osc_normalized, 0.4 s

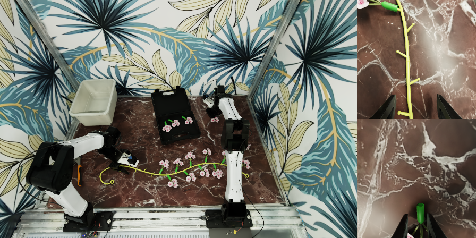R 572 -305 21, 32 8 -94, 50 -86 10, 26. L 232 157 29, -23 -51 -83, -93 37 4, 55. Camera -99 -74 880, 60 -2 -80, -2 -100 1

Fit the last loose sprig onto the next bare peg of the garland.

[-0.004, 0.001, -0.016, 0.001, 0.007, 0.005, 0.44, -0.003, -0.025, -0.060, 0.000, -0.002, -0.034, -0.19]
